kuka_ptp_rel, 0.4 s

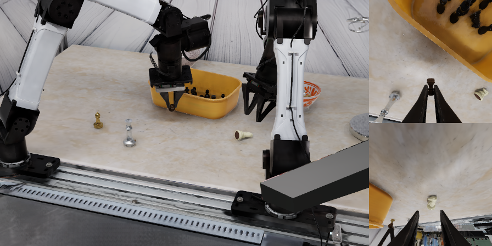R joints 14 121 91 -71 -17 51, 338 -173 58, -23 23 -95, -62 -78 -4, 42. L joints -46 116 88 -56 -9 -69, 307 34 70, 19 4 -98, 41 -91 4, 11. Camera -965 -406 731, 84 27 -47, 30 -95 0

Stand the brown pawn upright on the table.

R: PTP_REL {A1 0.05, A2 -0.31, A3 -0.45, A4 0.52, A5 0.06, A6 -0.06}
R: GRIP(40.8)
L: PTP_REL {A1 7.95, A2 3.33, A3 3.01, A4 -4.98, A5 16.41, A6 1.11}
L: GRIP(0.0)
